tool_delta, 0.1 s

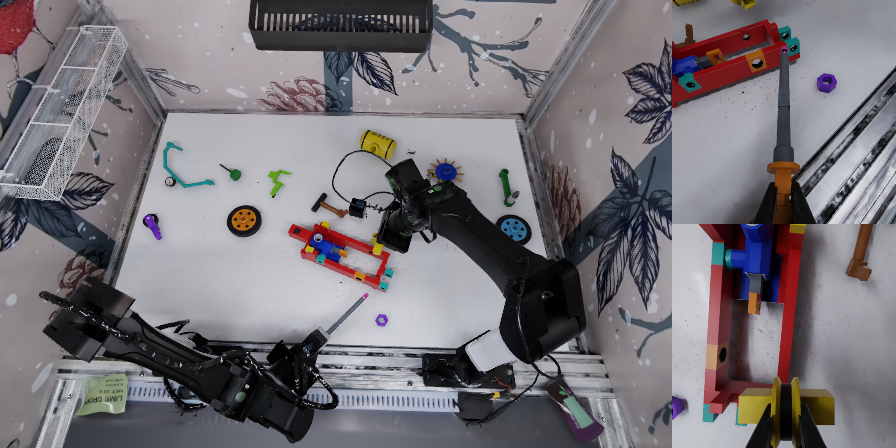R 98 791 368, -34 93 12, 33 -1 95, 16. L -52 821 133, 54 57 62, 70 12 -71, 10. Camera 908, -1 89 45, 100 1 0

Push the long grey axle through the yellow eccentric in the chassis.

R509496500495509502484 L491511512514508476490
